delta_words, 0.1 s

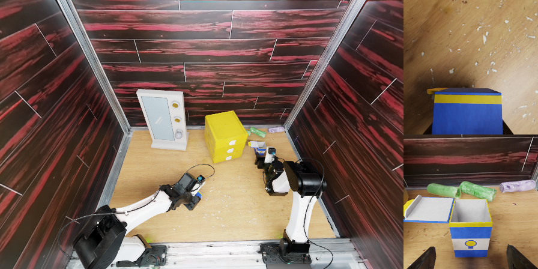R 376 815 562, 3 17 98, 100 1 -3, 68. L -34 817 302, 32 89 31, 72 -2 -69, 49. Camera 882, 1 75 66, 100 -1 0

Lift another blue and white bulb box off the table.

R right 0 L right 34 up 2 away 22 tipaway 5 ccw 11 tipright 4 close 2
